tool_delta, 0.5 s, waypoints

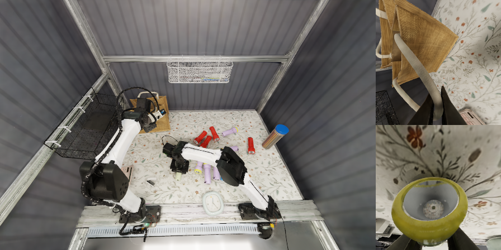R -56 781 257, -9 98 -16, 99 7 -16, 34. L -236 571 478, -14 81 57, 55 54 -64, 10. Camera 796, 0 78 63, 100 0 0

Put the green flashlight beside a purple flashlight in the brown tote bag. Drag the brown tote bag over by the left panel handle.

R508488485508502498466 L498508508498498500490
